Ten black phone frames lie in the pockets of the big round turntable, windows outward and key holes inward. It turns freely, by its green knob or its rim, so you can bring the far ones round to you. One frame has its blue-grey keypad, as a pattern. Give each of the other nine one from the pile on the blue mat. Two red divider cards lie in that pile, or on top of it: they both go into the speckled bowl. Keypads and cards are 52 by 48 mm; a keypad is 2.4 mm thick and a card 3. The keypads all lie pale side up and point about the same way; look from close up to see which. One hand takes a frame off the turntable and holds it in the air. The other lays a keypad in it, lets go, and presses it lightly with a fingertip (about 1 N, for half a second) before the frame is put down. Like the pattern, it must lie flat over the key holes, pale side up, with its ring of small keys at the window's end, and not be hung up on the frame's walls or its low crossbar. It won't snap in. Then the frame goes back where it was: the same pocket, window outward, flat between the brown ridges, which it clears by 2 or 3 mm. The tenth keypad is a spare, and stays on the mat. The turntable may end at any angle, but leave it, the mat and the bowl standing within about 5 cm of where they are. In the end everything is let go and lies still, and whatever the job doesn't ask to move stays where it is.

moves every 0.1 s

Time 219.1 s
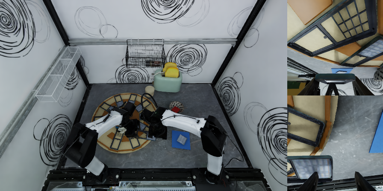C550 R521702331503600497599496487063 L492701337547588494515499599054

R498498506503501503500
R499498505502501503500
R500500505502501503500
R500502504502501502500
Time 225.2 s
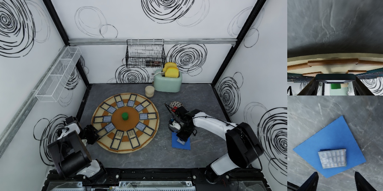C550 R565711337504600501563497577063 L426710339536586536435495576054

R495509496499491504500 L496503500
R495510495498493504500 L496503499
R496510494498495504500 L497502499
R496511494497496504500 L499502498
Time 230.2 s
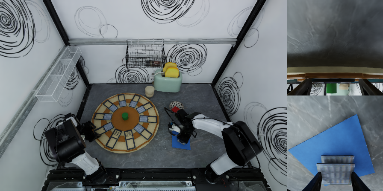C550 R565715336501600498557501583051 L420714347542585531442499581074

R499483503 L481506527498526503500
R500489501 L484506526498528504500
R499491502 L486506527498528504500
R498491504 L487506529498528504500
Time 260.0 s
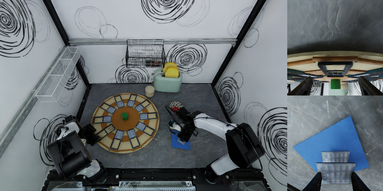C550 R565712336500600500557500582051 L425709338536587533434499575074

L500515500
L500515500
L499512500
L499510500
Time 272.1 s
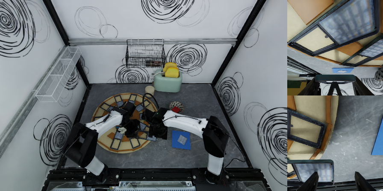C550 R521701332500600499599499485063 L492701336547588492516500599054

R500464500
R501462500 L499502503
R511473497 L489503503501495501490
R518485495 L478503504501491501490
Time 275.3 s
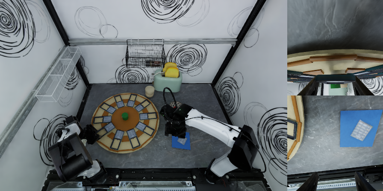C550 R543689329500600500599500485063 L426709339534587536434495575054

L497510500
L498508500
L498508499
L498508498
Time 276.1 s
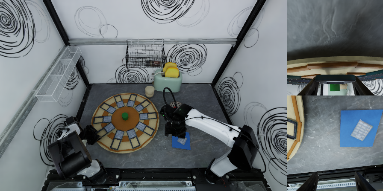C550 R543689329500600500599500485063 L425711339534587536433495574054

hold
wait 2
L500503499499500499490
L500505499498500499490
L500506498497500498490
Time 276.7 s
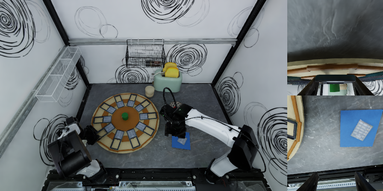C550 R543689329500600500599500485063 L425712339535587535433497574054

L500505498
L500504499
L500503499499500499490
L501503499
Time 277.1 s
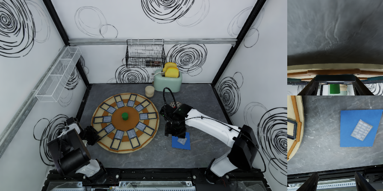C550 R543689329500600500599500485063 L425713338536587534433499574054

L501503499498501499490
L501502499
hold
hold
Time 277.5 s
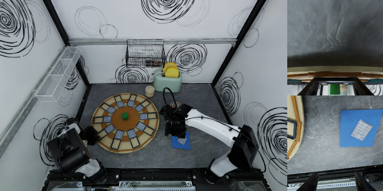C550 R543689329500600500599500485063 L425714338537587533433500574054

hold
L500500500499501500523
L500500500499501500523
L500500500499500500516
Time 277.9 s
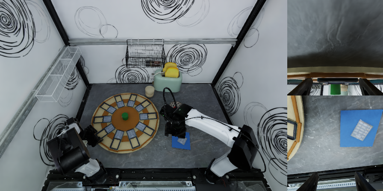C550 R543689329500600500599500485063 L426714338537587533434500575075

hold
hold
hold
L499492499
L499484499
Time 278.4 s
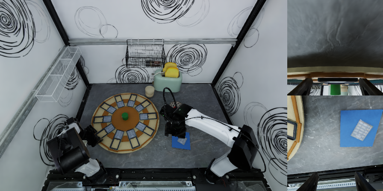C550 R543689329500600500599500485063 L425714338537587532434501575075

L500468500
L500455500
L501462500
L504478497
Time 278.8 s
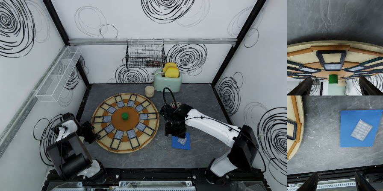C550 R543689329500600500599500485063 L424703339535587534433498575075

L507494493
L506498495
L503497497
L503497499
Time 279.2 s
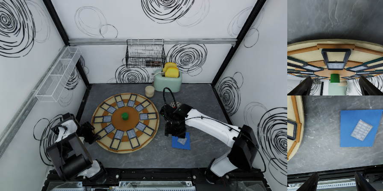C550 R543689329500600500599500485063 L425703338536588531433501575075

L502497500
L502498501
L501498500
hold
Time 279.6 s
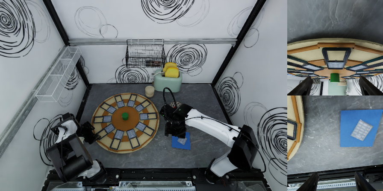C550 R543689329500600500599500485063 L425702338536588532433500574075

hold
L502500500
hold
hold
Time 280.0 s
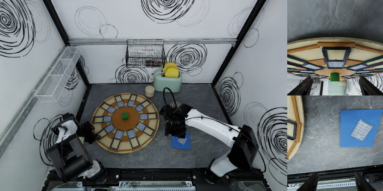C550 R543689329500600500599500485063 L425702338536587532433500574075

hold
hold
hold
hold
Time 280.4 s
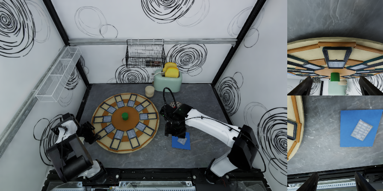C550 R543689329500600500599500485063 L425702338537587532433501574075

hold
hold
hold
hold
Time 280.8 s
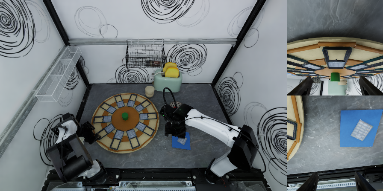C550 R543689329500600500599500485063 L425702338537587532433501574075

hold
hold
hold
hold
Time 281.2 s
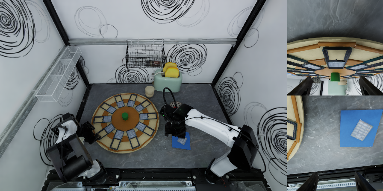C550 R543689329500600500599500485063 L425702338537587532433501574075

done
